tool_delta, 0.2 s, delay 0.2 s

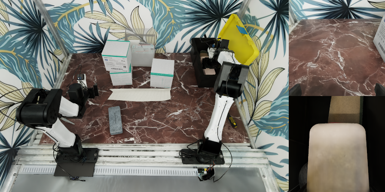R 406 766 757, -1 84 54, 100 1 0, 67. L -338 748 585, -4 35 93, 100 2 3, 95. Camera 832, -1 83 56, 100 1 0

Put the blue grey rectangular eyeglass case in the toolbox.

R500498496500499500515 L500500500
